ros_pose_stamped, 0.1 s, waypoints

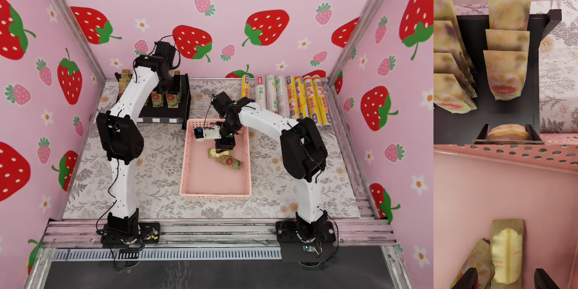R 317 -2 78, 0 34 -94, 99 10 3, 54. L 518 185 179, 46 0 -89, -6 -100 -2, 32. Camera -167 -3 889, 51 1 -86, -1 -100 -1
right_pose: {position: {x: 0.3169, y: -0.0022, z: 0.0781}, orientation: {x: -0.660, y: -0.731, z: -0.129, w: 0.118}}
right_gripper: {position: 0.0539}
left_pose: {position: {x: 0.5183, y: 0.1851, z: 0.1786}, orientation: {x: -0.972, y: 0.029, z: -0.234, w: 0.005}}
left_gripper: {position: 0.0318}

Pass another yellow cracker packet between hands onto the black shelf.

right_pose: {position: {x: 0.3112, y: -0.0058, z: 0.0739}, orientation: {x: -0.663, y: -0.729, z: -0.116, w: 0.127}}
right_gripper: {position: 0.0528}
left_pose: {position: {x: 0.5181, y: 0.1850, z: 0.1793}, orientation: {x: -0.973, y: 0.026, z: -0.231, w: 0.004}}
left_gripper: {position: 0.0302}
